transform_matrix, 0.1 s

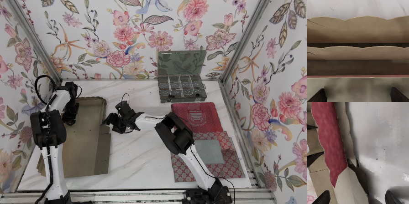R 401 148 38, 22 75 -62, -20 -59 -78, 70. L 482 373 21, 1 28 -96, 100 -1 0, 81. Camera -108 -28 900, 60 -8 -79, -11 -99 2
right matrix: 0.956 -0.195 0.217 0.401 -0.291 -0.593 0.750 0.148 -0.018 -0.781 -0.625 0.038; gripper: 0.070
left matrix: 0.014 1.000 0.006 0.482 0.960 -0.015 0.281 0.373 0.281 0.002 -0.960 0.021; gripper: 0.081

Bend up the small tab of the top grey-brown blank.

right matrix: 0.953 -0.218 0.211 0.401 -0.301 -0.603 0.738 0.157 -0.033 -0.767 -0.641 0.035
left matrix: 0.018 1.000 -0.005 0.480 0.961 -0.016 0.278 0.371 0.278 -0.009 -0.961 0.013; gripper: 0.080
